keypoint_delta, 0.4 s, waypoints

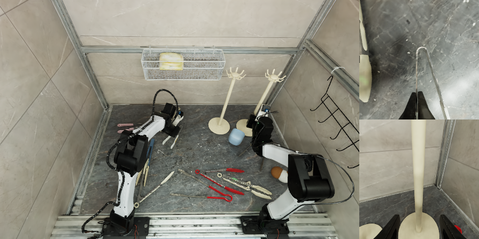R 434 684 603, 32 15 93, 95 -1 -33, 55. L -22 824 582, 26 91 32, 80 -2 -60, 3. Camera 886, 1 77 64, 100 -1 0

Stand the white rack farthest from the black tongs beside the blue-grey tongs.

R500500500496500501504500499 L499472499501495513508494508
